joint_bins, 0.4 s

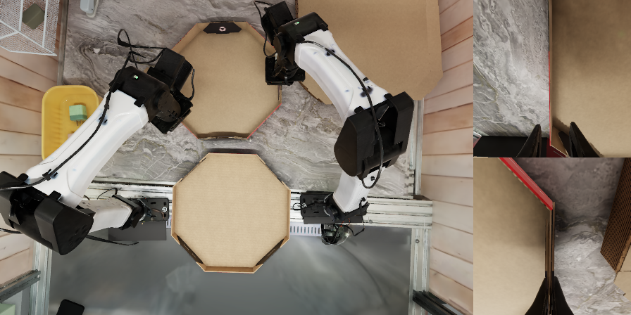R joints 24 124 100 -67 2 24, 378 -146 44, -2 -4 -100, -2 -100 4, 5. L joints -30 99 74 -66 0 -75, 269 150 85, 0 1 -100, 71 -70 0, 29. Camera 139 -13 739, 2 0 -100, -3 -100 0

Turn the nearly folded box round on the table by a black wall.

128 128 128 128 128 128 0 128 128 128 128 128 128 83
